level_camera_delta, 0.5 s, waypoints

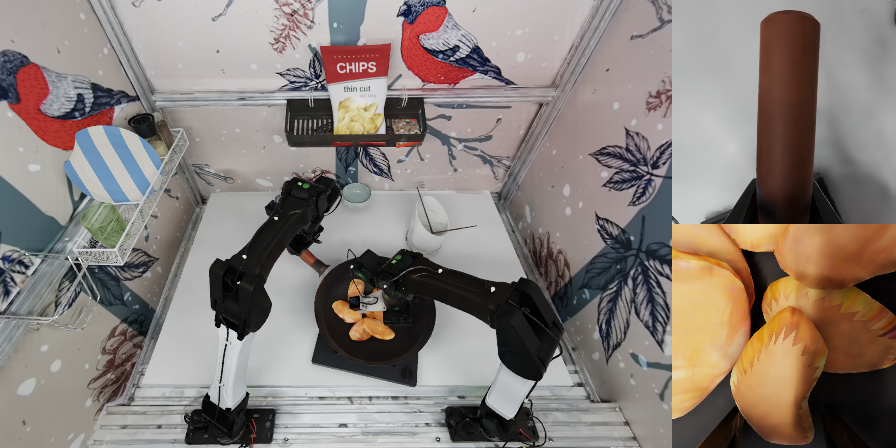R 154 798 368, 18 97 14, 1 -14 99, 54. L -115 701 510, -29 94 19, 60 2 80, 31. Camera 884, -1 77 64, 100 1 0

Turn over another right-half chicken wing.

R495479498500501499501 L500500500500500500493
